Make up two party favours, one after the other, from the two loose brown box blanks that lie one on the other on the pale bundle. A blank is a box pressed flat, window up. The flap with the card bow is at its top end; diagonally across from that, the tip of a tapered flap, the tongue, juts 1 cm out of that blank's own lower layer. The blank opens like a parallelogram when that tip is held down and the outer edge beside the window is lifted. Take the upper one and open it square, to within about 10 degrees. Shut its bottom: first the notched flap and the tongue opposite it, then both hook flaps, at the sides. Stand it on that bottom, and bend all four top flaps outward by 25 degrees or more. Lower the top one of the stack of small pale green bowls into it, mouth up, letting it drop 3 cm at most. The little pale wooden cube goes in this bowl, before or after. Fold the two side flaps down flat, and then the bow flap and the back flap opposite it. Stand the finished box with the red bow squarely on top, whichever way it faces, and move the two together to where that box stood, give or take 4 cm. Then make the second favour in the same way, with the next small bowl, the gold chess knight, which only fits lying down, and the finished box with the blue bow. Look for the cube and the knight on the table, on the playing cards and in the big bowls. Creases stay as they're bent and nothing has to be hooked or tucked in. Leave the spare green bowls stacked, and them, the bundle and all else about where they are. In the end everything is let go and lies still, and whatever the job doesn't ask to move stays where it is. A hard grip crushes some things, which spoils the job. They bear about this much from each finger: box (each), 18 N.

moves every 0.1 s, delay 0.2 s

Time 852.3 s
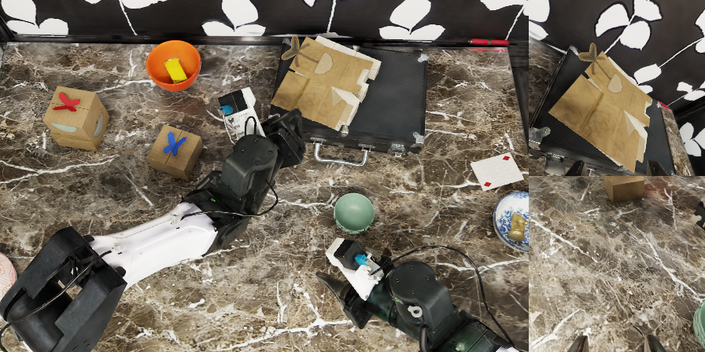C566 R521705301432547557564498577036 L508689360537526589576436487040

L505514504498496499500
L502515504498496500500
L499515503498496501500
L497515503498496501500
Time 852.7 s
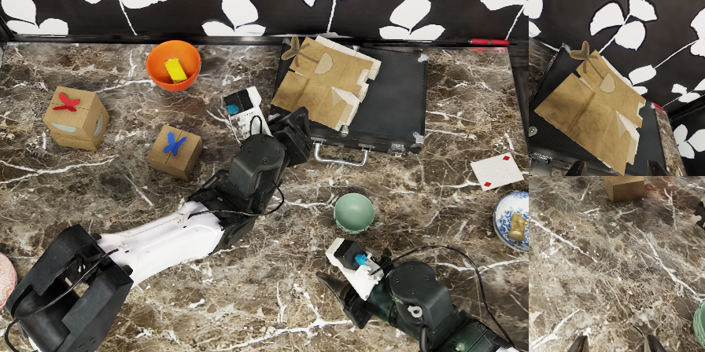C566 R521705301432547557564498577036 L511689360538525589574433487040

L496515503498496501500
L496515503498496501500
L496515503498496502500
L496514502498496502500
L497509501499497501500
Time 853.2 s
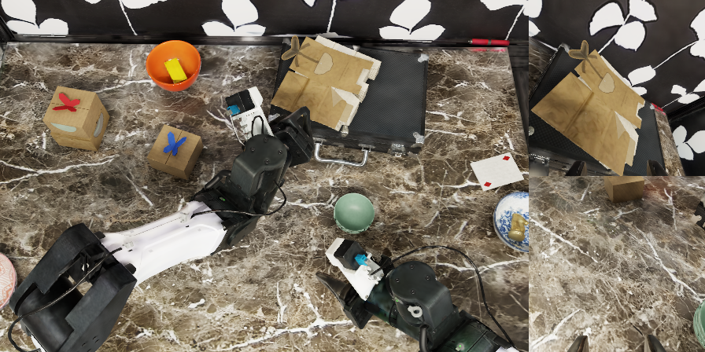C566 R521705301432547557564498577036 L511690360537525590573433488040

L498503500
hold
hold
hold
